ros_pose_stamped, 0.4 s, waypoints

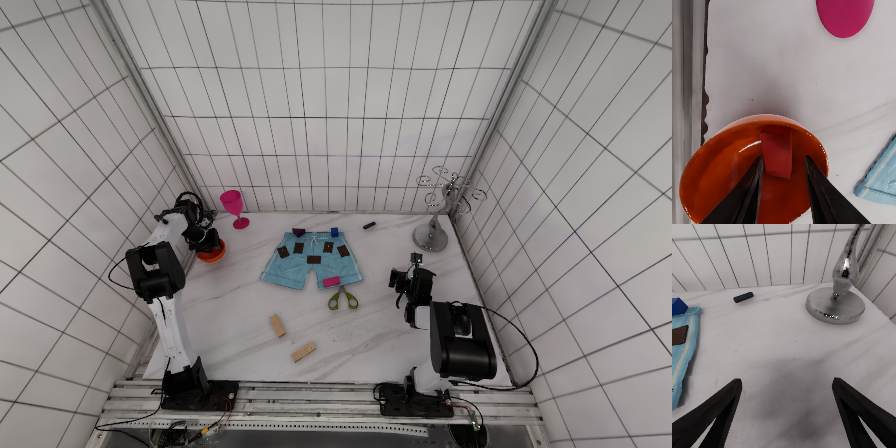R 384 -330 67, 89 -5 -45, -7 -100 -3, 93. L 487 413 51, 22 -15 -96, 25 -95 20, 40. Camera -124 -89 880, 67 2 -74, 2 -100 -1
right_pose: {position: {x: 0.3837, y: -0.3302, z: 0.0666}, orientation: {x: 0.852, y: -0.036, z: 0.522, w: 0.005}}
right_gripper: {position: 0.0926}
left_pose: {position: {x: 0.4868, y: 0.4126, z: 0.0513}, orientation: {x: 0.982, y: 0.136, z: 0.098, w: 0.090}}
left_gripper: {position: 0.0404}

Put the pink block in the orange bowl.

right_pose: {position: {x: 0.3838, y: -0.3302, z: 0.0667}, orientation: {x: 0.852, y: -0.036, z: 0.522, w: 0.005}}
left_pose: {position: {x: 0.4777, y: 0.3881, z: 0.1027}, orientation: {x: 0.982, y: 0.135, z: 0.097, w: 0.085}}
left_gripper: {position: 0.0525}
